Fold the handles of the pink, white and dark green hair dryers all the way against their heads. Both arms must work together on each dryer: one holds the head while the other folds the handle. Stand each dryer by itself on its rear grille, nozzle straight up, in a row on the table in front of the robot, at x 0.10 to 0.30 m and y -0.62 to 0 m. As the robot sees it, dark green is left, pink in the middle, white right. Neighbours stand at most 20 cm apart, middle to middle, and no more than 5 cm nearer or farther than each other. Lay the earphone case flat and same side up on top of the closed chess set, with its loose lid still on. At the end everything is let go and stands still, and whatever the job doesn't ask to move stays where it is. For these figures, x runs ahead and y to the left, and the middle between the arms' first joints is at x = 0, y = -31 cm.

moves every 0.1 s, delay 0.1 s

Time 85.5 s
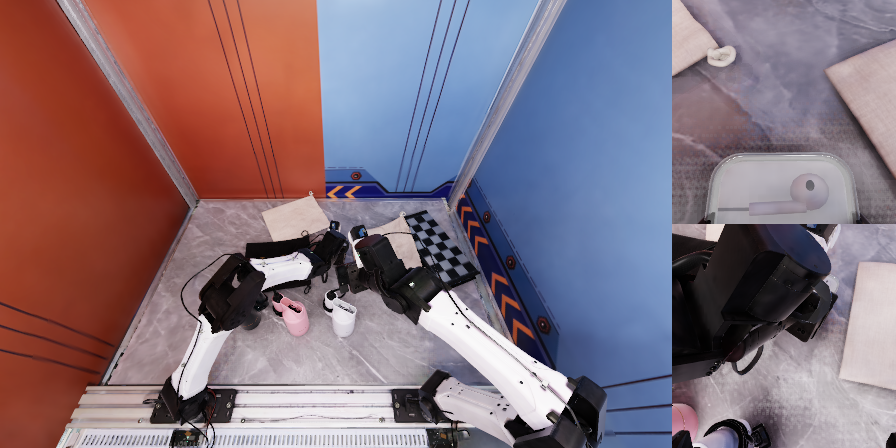C550 R509645336467570563592509538093 L496693384518565574597500475057

R508508499496503498500 L498507501
R508508499496503498500 L498507501
R508509499496502498500 L498507500
R507508499497502498500 L498505500
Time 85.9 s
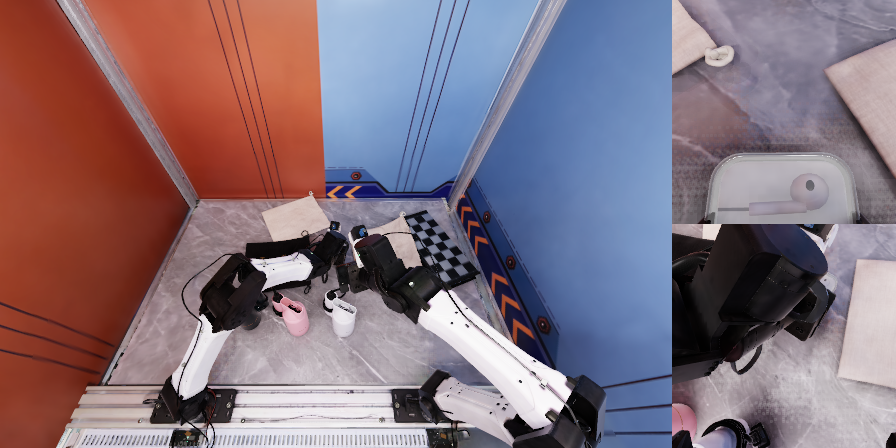C550 R509646336468571563592508537093 L496694384519565574597501475057

R504506498498501499500 L499502501
R502504498
R501503499
R501503499
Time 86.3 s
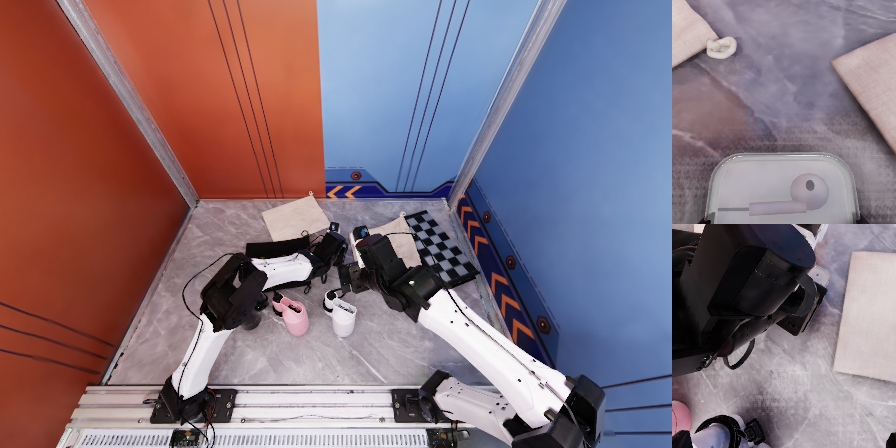C550 R510647336470572562593508536093 L495695385518565574597502475057

R501503499
R500502499
R500502499
R500502499
R500502499
R500502499
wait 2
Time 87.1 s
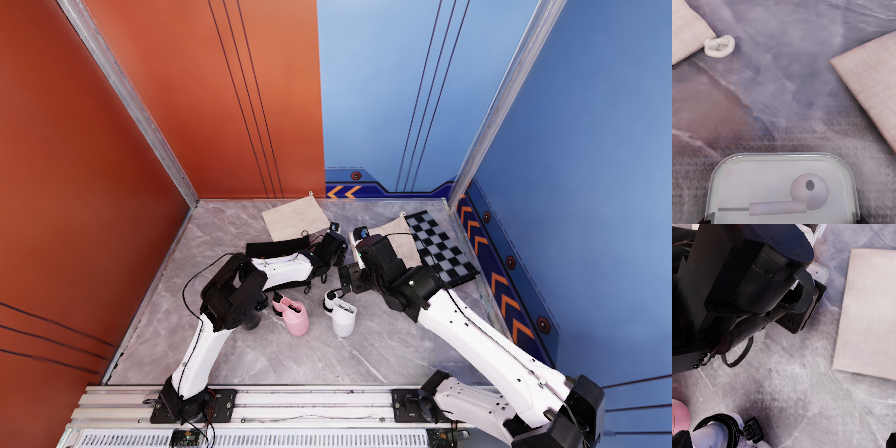C550 R511648335470573562593508536093 L496695384518565573597501475057

hold
hold
hold
hold
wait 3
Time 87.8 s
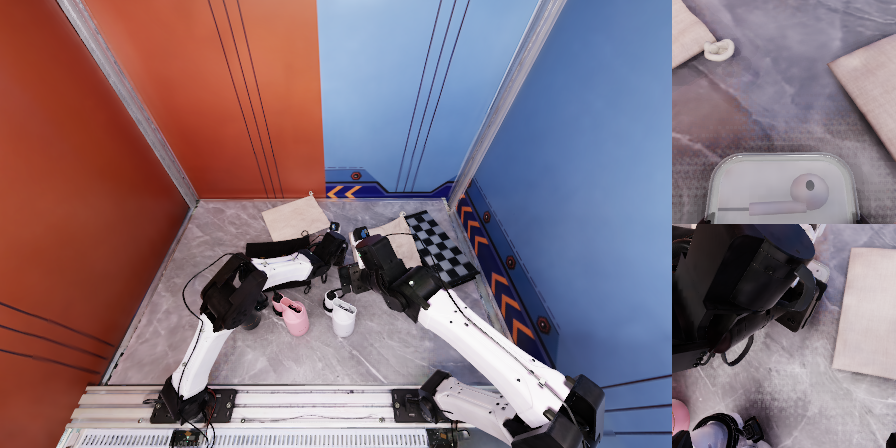C550 R511648335470573562593508536093 L496695385519565574597501475057

hold
R500499500500500500495 L500500499500500500531
R500500500500500500495 L500500499500500500531
L500500499500500500518
hold
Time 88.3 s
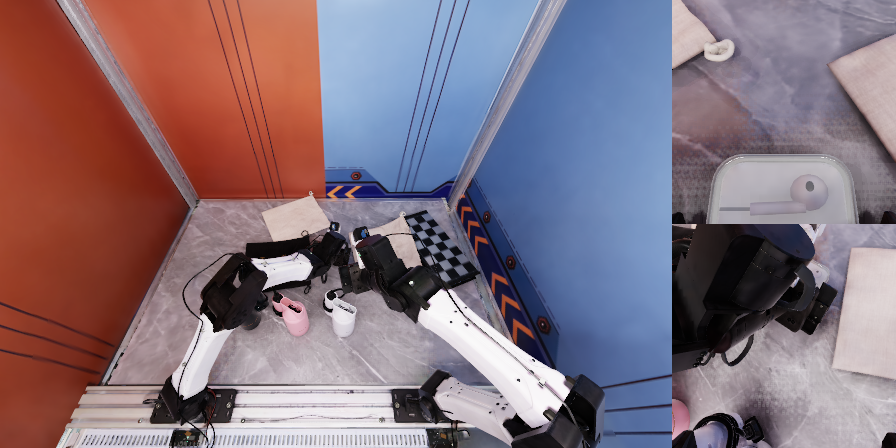C550 R511648335470573562593508536089 L496695385519565574597501475087

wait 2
R503499501498502498500 L499487499
R506498502497505497500 L499474499
R508499506494509496500 L499451499
R509498510492513495500 L500429500
R501506524488519494500 L479428512500497496500
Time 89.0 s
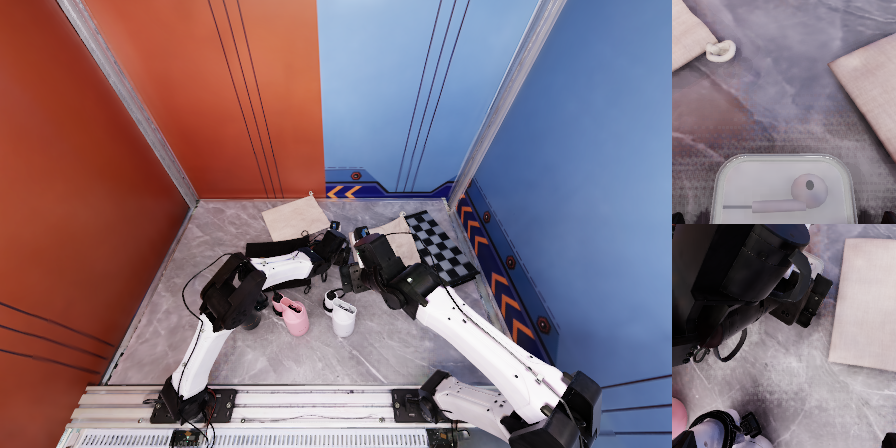C550 R512648336474576560595507531089 L496692385517567572597502475087

R494515534484524493500 L457439523498495494500
R484525546483526494500 L432466530495490492500
R479531549484526495500 L420487533493486491500
R477534551488525496500 L423493528494485490500
